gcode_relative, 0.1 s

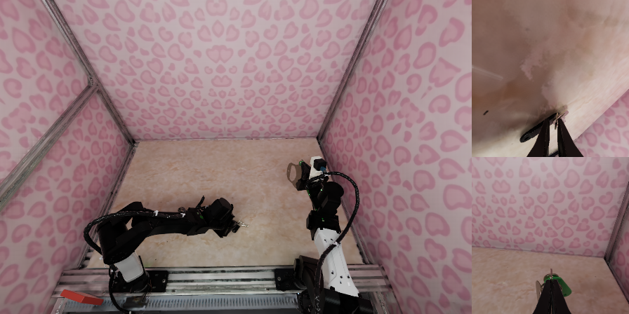R 339 -325 273, 99 14 -2, 14 -99 -1, 1. L 211 -53 19, 23 -56 -80, 66 -51 55, 9. Camera -118 -65 885, 64 0 -77, -1 -100 -1

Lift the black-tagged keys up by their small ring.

T1 G91 G1 X0.0 Y0.0 Z0.0 A0.0 B0.0 C0.0 S0.0
T2 G91 G1 X0.4 Y-0.2 Z0.3 A0.0 B0.0 C0.0 S8.8
